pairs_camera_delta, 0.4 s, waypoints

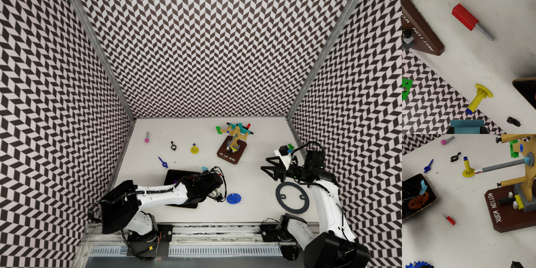R 297 138 744, -77 -16 62, 61 -50 62, 56. L 28 204 831, 17 -19 97, -72 65 26, 18. Camera 881, -2 -63 -78

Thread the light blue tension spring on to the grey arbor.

R: position x=-1 y=-3 z=+0 rotation rx=-0.4 ry=-1.8 rz=+0.7 | L: position x=+58 y=-53 z=-7 rotation rx=+13.9 ry=+9.5 rz=-14.9 grip=-18
